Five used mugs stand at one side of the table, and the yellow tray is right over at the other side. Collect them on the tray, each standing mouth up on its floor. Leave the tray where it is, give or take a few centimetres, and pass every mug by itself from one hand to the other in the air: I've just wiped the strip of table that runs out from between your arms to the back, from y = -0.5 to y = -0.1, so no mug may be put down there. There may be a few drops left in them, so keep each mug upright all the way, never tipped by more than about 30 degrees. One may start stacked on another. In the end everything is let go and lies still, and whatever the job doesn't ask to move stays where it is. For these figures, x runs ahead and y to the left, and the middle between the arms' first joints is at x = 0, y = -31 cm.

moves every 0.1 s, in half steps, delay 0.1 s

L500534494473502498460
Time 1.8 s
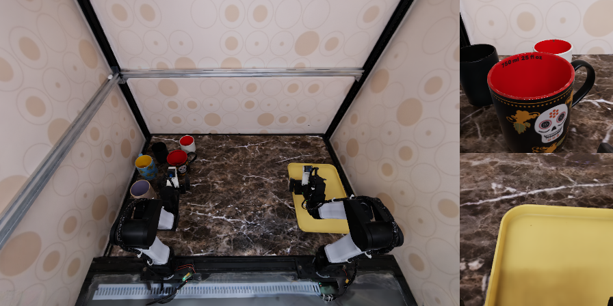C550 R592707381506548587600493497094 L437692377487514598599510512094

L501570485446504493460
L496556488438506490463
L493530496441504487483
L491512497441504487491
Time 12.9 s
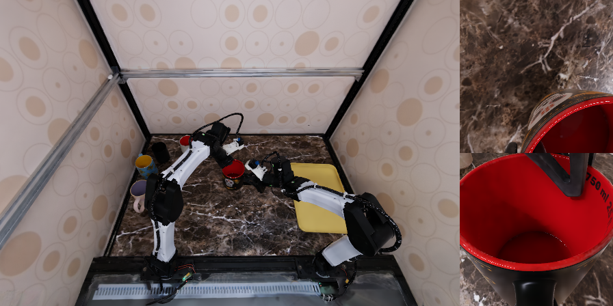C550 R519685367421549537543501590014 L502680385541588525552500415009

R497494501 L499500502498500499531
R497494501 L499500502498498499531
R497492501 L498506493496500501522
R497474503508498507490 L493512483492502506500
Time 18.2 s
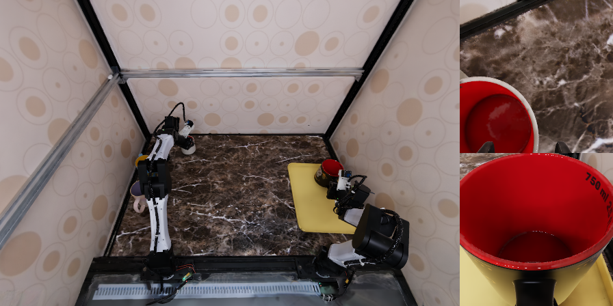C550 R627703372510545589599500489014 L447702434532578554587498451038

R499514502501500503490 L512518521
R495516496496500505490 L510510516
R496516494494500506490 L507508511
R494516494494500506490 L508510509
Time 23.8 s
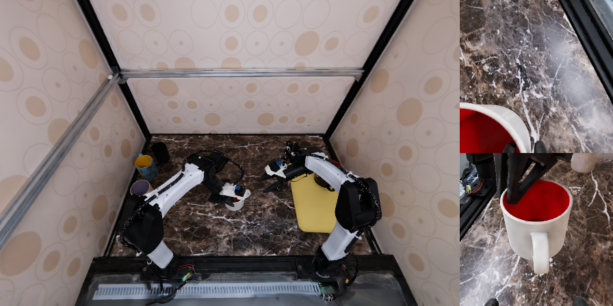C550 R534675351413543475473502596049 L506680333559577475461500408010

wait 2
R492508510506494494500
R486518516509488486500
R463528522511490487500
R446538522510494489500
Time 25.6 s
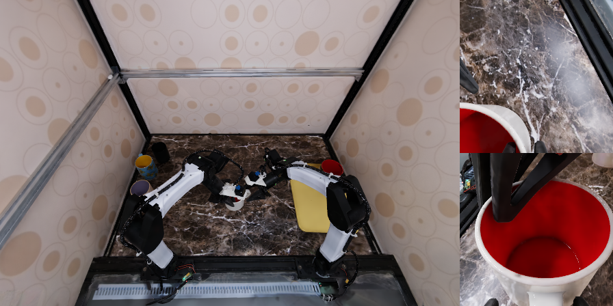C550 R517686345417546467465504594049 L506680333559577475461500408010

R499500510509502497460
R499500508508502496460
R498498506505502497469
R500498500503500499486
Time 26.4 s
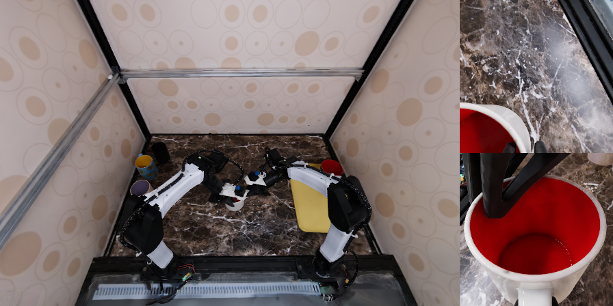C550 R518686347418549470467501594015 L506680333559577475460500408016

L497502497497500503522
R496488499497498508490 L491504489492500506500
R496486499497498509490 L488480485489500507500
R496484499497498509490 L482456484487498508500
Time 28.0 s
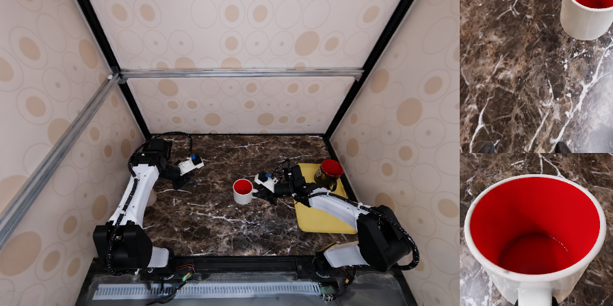C550 R530690350418552522531509595015 L462669357556577529545501411038

R562470580522594503490 L372528563493426508500
R563466578524594504490 L370526562494426506500
R563460578526594504490 L370530562492424506500
R568454580530594506490 L367536564490424505500
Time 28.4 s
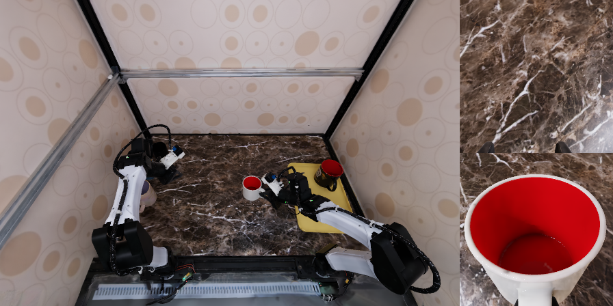C550 R539693353434558549564507577015 L443670366541578548575502434038

R571448578534596507490 L365540565489422503500
R574442575535596508490 L360538565491422503500
R578438576537594508490 L358528565492422504500
R582434576539594511490 L360520567494424506500
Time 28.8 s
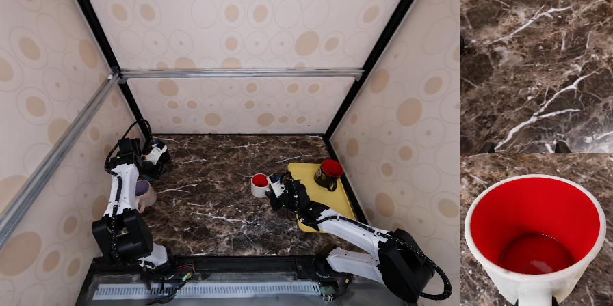C550 R546696356458560568586502551015 L424675374522581555594497466038

R592436579539594511490 L372514563496432507500
R596440578539592511490 L384516557496440507500
R605448579537592510490 L410516542496456507500
R610454581537592508490 L430514532496468507500
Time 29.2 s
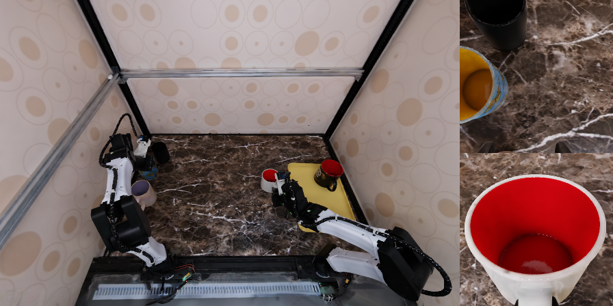C550 R556696361485558580598498520015 L409677381506582557600497494038

R617454585540590507490 L455512521498482506500
R628448591542592506490 L470508515498490506500
R635446595543592504490 L475508511498494506500
R638444598544592502490 L477508511497496508500
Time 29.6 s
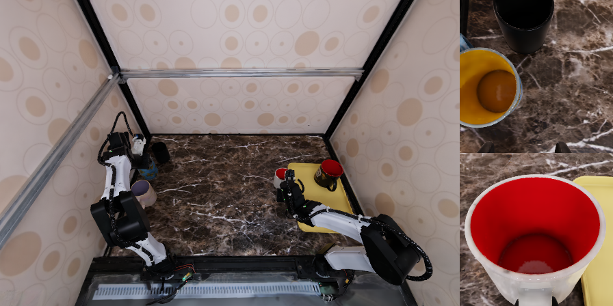C550 R572702368514558580599494486015 L406677383503582557600497499038

R633446595542584499490 L477510511497496508500
R630458583537578495490 L478512510498496506500
R608462563532562494490 L480512508498496506500
R584464551528550490490 L486506504
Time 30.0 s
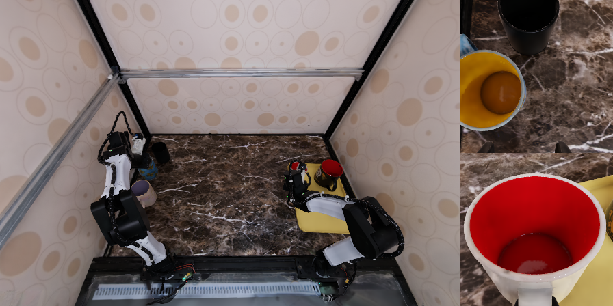C550 R588704379538555574590496457015 L404678384501583556600498500038

R558458536527536490490 L492500504
R542448531529530489490 L497496503
R535440528531526489490
R533440528531526489490
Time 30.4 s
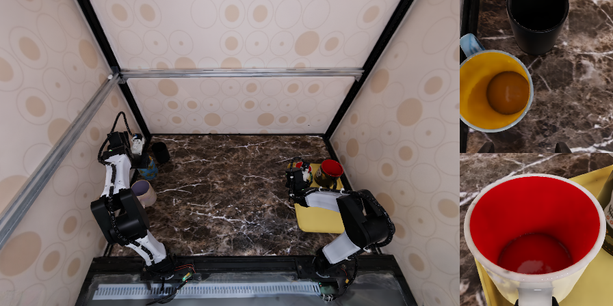C550 R591706380541556572588495453015 L403678384499583556600500501038

R533440528531526489490
R533440528531526489490
R532444523528524490490
R530452516524522491490
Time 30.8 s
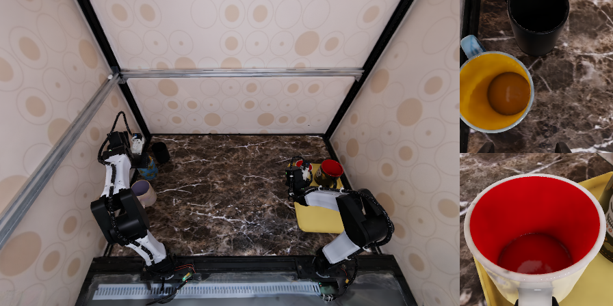C550 R591703383544552573587497450015 L403678384499583556600500501038

R529464508520520492490
R522474503513516492490
R517482499509512492490
R513488498504508495490
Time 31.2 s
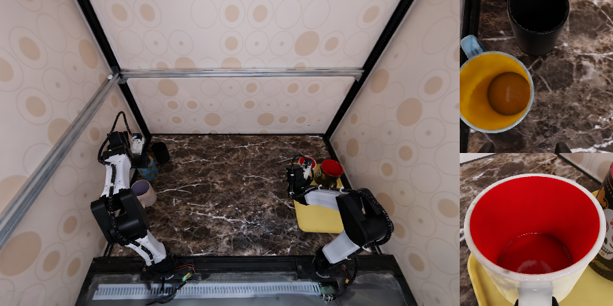C550 R594699384550546574583499445015 L403678384499583556600500501038

R507494498
hold
hold
hold
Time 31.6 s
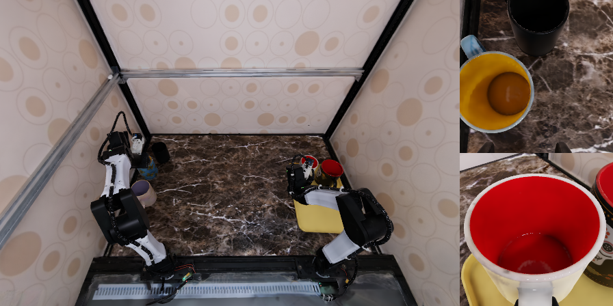C550 R595698384552544573582498443015 L403678384499583556600500501038

hold
R496520501503506505490 L495514522504500501500
R493536502505516510490 L489526545509498503500
R492550504506512508490 L488550561509498503500
R492554504504504506490 L490566568508498503500
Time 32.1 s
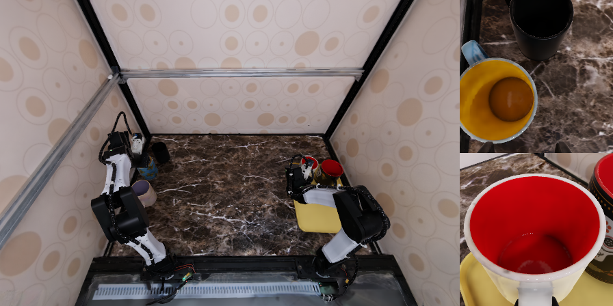C550 R595703385555545570578501438015 L401681389498581558600501502038

R492548497502500501490 L499576559502498501500
R494546492498498499490 L503580547498498499500
R497540482494498498490 L503566530496498499500
R501532479491498497490 L504552518
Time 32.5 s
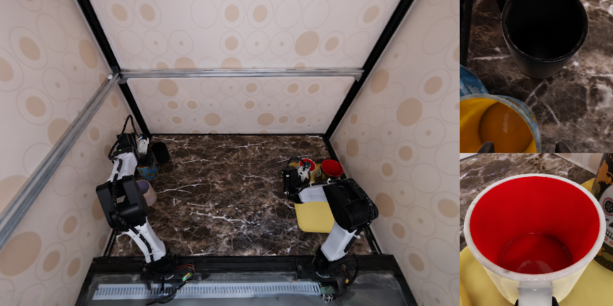C550 R595708386555544571578502438015 L401693397500582558600500500038

R501524479492498497490 L504532506496498499500
R500520481492498497490 L505520497
R500520481492498497536 L506516494
R500520481492498497536 L506516494
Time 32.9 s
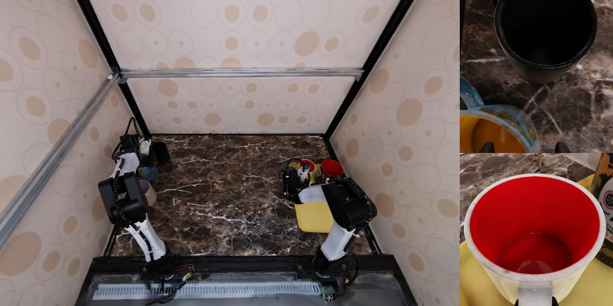C550 R595708386555544571578502437022 L401695398500582558600500500038

R502526475489500496527 L506516494
R502538467482500496500 L506516494
R496526448477500494500 L506516494496498501462
R489512431473500493500 L504514493496498501462
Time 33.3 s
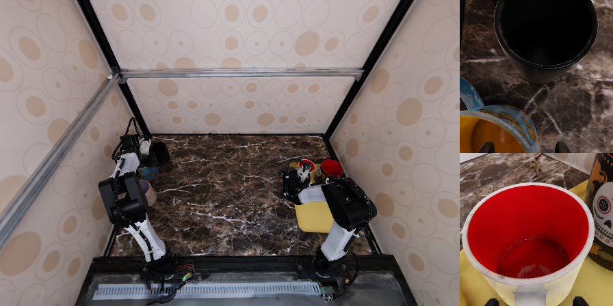C550 R595708385557542570576503436049 L402696398500582557600499501017

R459480425477486494500 L503514491494498498484
R438450433482472496500 L501516484492498497491
R424454450489446496500 L502496480491498497491
R421472465489424494500 L506476477487498496491
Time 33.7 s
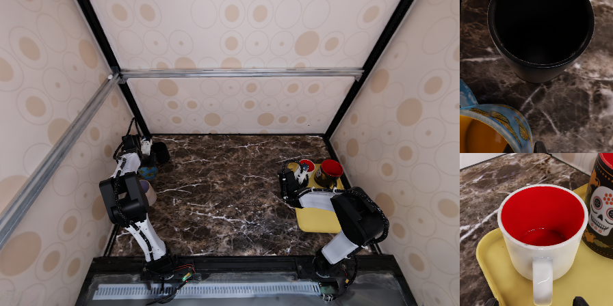C550 R585696379549541577583506444049 L402696398500582557600500501010

R426504463482412490500 L510458470487502496491
R420512467480408489500 L515440467489504496491
R416508466484406491500 L530410466498516499491
R415508463485404493500 L545382464506526502491
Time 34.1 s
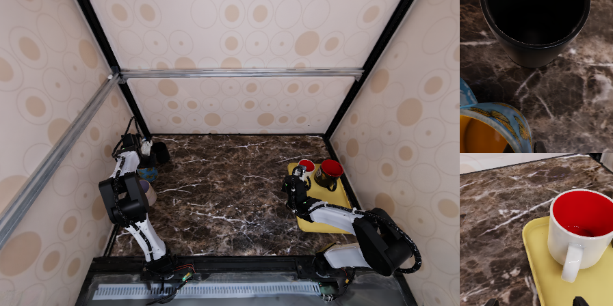C550 R577693373520543588597501478049 L404695394503587549600496501010

R417510458485404493500 L557374468512534502491
R415510453487402496500 L561366480522540505491
R412510448487402496500 L580364476526552504491
R413516439487402496500 L599368463527564502491
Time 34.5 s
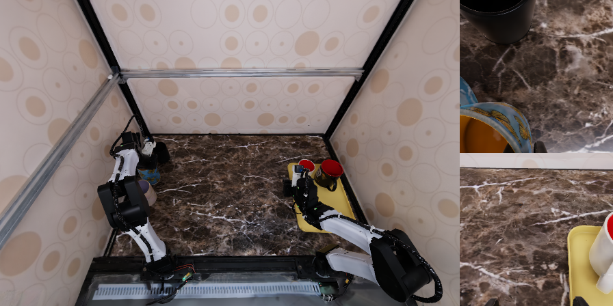C550 R570688370487542590599500514049 L412688387511589544599494487010

R414518434487402496500 L621374445525574500491
R416516430486402497500 L638380432526582498491
R418510429488402498500 L645396426524584497491
R420498431491402501500 L647414418522584497491
